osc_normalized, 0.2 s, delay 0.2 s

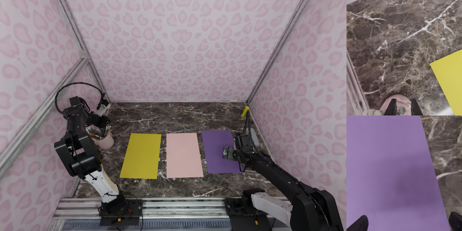R 256 -297 65, 50 -10 -86, -19 -98 0, 88. L 416 441 171, 51 -27 -81, -45 -90 2, 16. Camera -114 64 847, 65 -2 -76, -1 -100 1

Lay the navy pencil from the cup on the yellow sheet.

[0.000, 0.000, 0.000, 0.000, 0.000, 0.000, -0.99, -0.001, 0.003, -0.001, 0.000, 0.000, 0.000, 0.65]
